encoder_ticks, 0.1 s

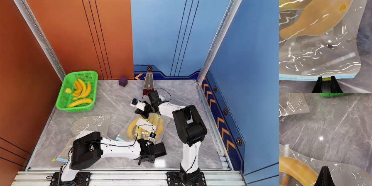R joints 22 111 67 -9 -38 -43, 382 -41 77, 21 74 -64, 97 -23 5, 0. L joints -78 122 84 -41 -15 -54, 134 -109 14, 31 -12 -94, -38 -93 -1, 14. Camera -132 -63 880, 65 0 -76, 0 -100 0
2302,3312,2809,1947,1618,1557,0,1159,3435,3005,1579,1872,1431,14

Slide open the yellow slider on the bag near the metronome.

2300,3323,2808,1927,1630,1554,0,1172,3462,3050,1543,1855,1366,0
